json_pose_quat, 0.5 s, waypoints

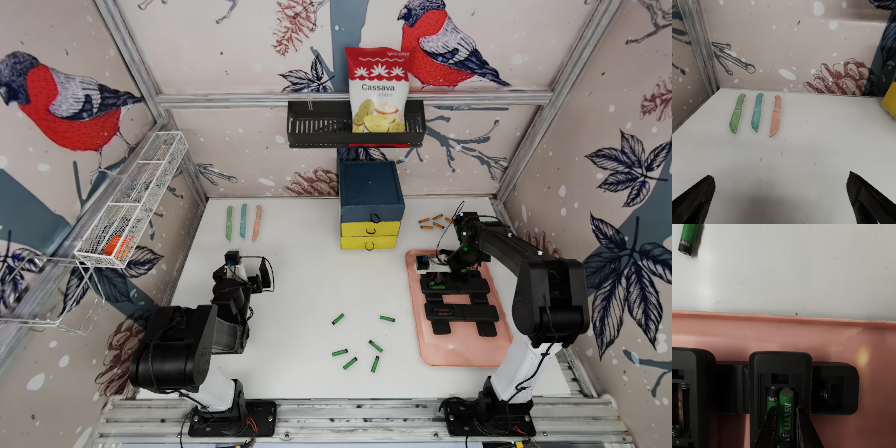R 342 -241 64, 1 34 -94, 100 2 2, 16. L 371 318 120, 98 6 -18, 7 -100 2, 95. Camera -116 53 880, 64 1 -77, 0 -100 -1
{"right": {"position": [0.342, -0.241, 0.064], "rotation": [0.115, -0.688, -0.706, -0.126], "gripper": 0.016}, "left": {"position": [0.371, 0.318, 0.120], "rotation": [0.013, -0.769, -0.033, -0.638], "gripper": 0.095}}

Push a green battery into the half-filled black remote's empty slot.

{"right": {"position": [0.343, -0.240, 0.076], "rotation": [0.037, -0.694, -0.718, -0.040], "gripper": 0.015}}
